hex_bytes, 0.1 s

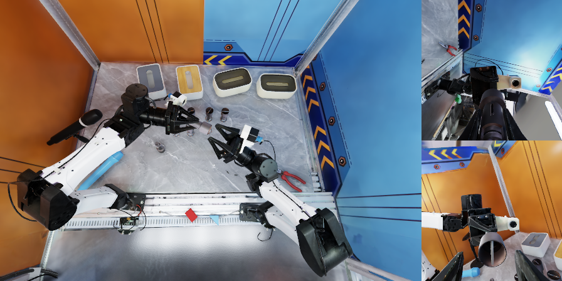R 45 541 216, -80 -35 49, 40 30 87, 60. L -26 541 253, 99 11 -11, 13 -97 21, 26. Camera 849, 5 94 33, 100 -5 0

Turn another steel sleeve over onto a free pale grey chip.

8008008008008008005A5800800800800800800DF5
